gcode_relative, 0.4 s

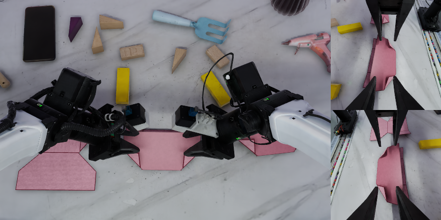R 245 -70 65, -9 70 -71, 99 0 -12, 36. L 247 51 72, -3 -74 -68, -99 -6 10, 36. Camera -3 -1 850, 38 -2 -92, -1 -100 2

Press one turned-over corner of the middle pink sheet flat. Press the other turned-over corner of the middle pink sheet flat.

T1 G91 G1 X0.0 Y1.0 Z-34.6 A0.1 B-1.7 C0.2 S35.6
T2 G91 G1 X1.7 Y-0.4 Z-34.0 A0.2 B-1.6 C0.2 S36.0
